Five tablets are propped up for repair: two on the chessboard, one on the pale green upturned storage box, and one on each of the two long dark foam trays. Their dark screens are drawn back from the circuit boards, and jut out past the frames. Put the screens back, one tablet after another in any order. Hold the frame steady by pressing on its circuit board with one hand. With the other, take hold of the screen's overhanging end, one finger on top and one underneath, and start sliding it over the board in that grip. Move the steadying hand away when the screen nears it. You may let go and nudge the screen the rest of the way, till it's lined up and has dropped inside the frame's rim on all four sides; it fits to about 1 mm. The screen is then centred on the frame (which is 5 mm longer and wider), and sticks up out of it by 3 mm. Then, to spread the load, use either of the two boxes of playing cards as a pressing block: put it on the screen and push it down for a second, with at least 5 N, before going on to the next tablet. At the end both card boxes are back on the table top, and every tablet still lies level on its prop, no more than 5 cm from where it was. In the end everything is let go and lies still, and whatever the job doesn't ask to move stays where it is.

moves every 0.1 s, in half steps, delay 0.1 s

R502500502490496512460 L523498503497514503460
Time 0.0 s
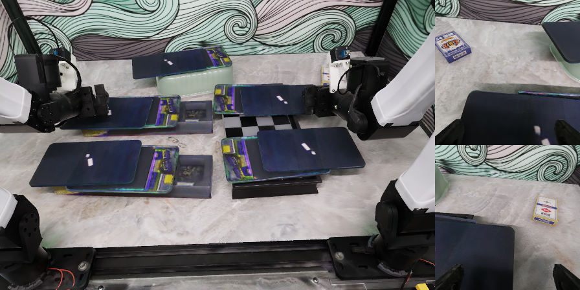C544 R565608405490538592599497512091 L418607401501550587600491504091

R502498502481490525460 L548496506495530505460
R503492505475486534460 L574494511493540508460
R500482508476484538481 L596484518496546509460
R491490504479484533490 L586482520498540509460
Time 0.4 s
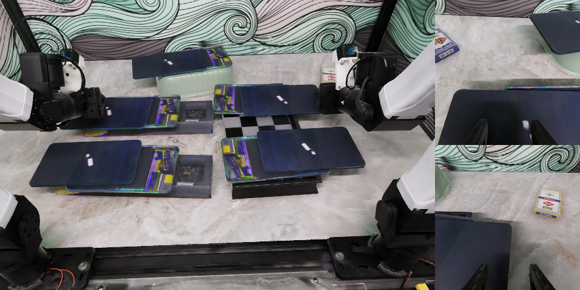C544 R567608406485544588599507513038 L424608401509552585600493494034

R487498497475484534500 L585488516495540507476
R487498495473482537500 L585492514492540508495
R490490500476486532500 L578492512493536508500
R492488500477484534500 L583488513493538508500
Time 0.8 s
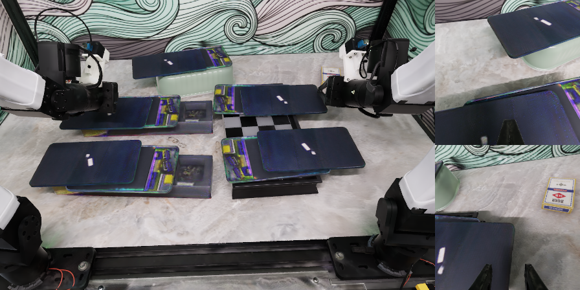C544 R567607406473551582596524517033 L437606403523555580597496475000

R489494498475482536500 L587490512494540510500
R493498495476484532500 L578492512493536508500
R491500496473484535500 L584492510493540508500
R489498494471482537500 L586494508493540508500
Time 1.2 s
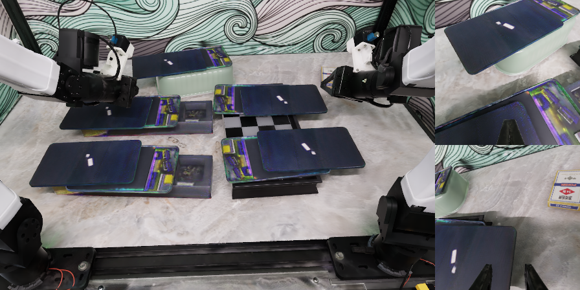C544 R568606408461554575590539519033 L449605406534558574591498459000

R491496496477484534500 L579494507493536508500
R493496495475484534500 L585492506493540508500
R490498492473484537500 L587492506493542508500
R490496494475486534500 L579494505493538506500
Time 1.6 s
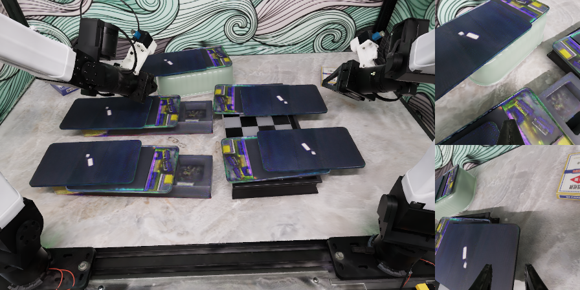C544 R569606408449555566582554518033 L461604407544562565583499444000

R492496493475484534500 L582496503493540506500
R492496492473482537500 L586498502492540508500
R494496493477484534500 L578498501493538508500
R494498489477484536500 L584496500493540506500
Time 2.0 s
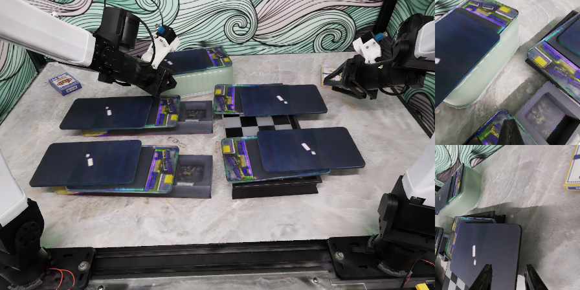C544 R570606410439554557573567514033 L474603410552565555572500431000

R491498486476482538500 L585498498491542506500
R490496490477484536500 L578500499491538506500
R491496488479484533500 L577502496493538506500
R488496482481486533500 L568506491491534506500
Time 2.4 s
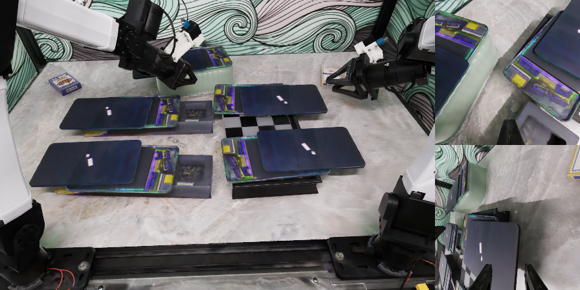C544 R570607410428551548562578510033 L486603412559568544559500420000

R489494486482486531500 L564506492491532506500
R491496486484488528500 L556504492493530504500
R491492488489490523500 L538504488495524503500
R491490486489492523500 L532506489494522501500
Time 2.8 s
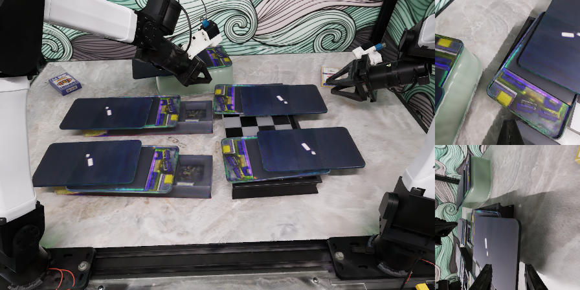C544 R570609410421547540553585506033 L495603413562571534549500413000

R491490488489492523500 L530506489492522502500
R494490491489494523500 L533504493494522501500
R494490493489494523500 L531504491494522501500
R494490491489494523500 L530504489494522501500
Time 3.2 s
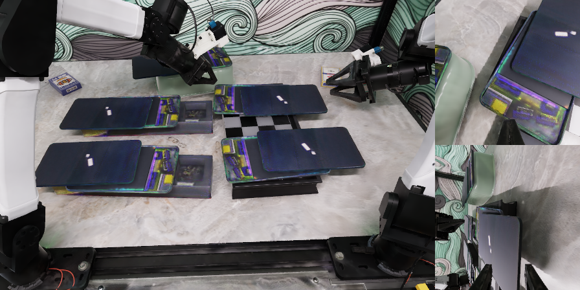C544 R570609410417543536548588504033 L498604413563573529542499409000

R494488491489494523500 L528504490494522501500
R494488491488494521500 L528504490494520501500
R494488489492496518500 L522504487496516499500
R496488491493498516500 L517502486496514499500
